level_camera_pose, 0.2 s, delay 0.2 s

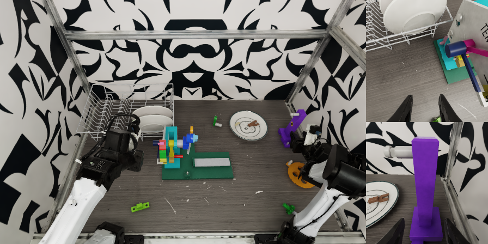R 547 783 565, -1 16 99, 100 -1 1, 52. L -163 675 386, 16 77 62, 97 0 -25, 33. Camera 887, 1 78 63, 100 -1 0
R637696391499516599600499501052 L459669347516577562597500475033

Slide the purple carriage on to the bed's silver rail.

R637698393499515599600501501053
